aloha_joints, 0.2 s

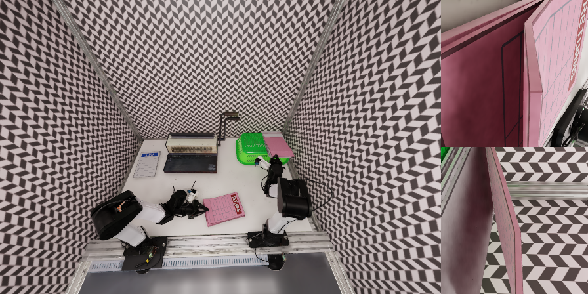R joints -12 93 24 66 11 -90, 400 -422 163, 92 -39 -6, 6 -1 100, 2. L joints -48 91 15 40 33 -74, 148 8 40, 6 -88 -48, 12 -47 88, 2. Camera -126 -61 883, 65 -3 -76, -5 -100 0
[-0.830, 1.584, 0.266, 0.707, 0.579, -1.285, 0.03, -0.208, 1.622, 0.414, 1.160, 0.193, -1.570, 0.03]

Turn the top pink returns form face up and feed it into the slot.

[-0.832, 1.577, 0.269, 0.691, 0.579, -1.285, 0.00, -0.208, 1.622, 0.415, 1.160, 0.193, -1.568, 0.00]
